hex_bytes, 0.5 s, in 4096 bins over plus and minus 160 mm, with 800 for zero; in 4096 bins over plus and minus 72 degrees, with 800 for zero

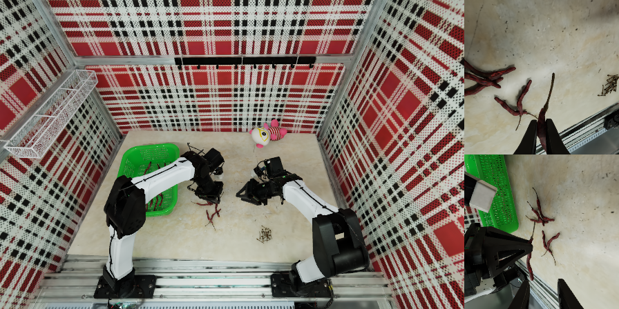R 35 748 413, -76 64 12, 64 77 -8, 26. L -66 787 415, 31 94 -13, 91 -33 -26, 8. Camera 878, 0 77 64, 100 0 0

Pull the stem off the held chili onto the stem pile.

795611A5087482F7F8B226EB659675663831762EFB
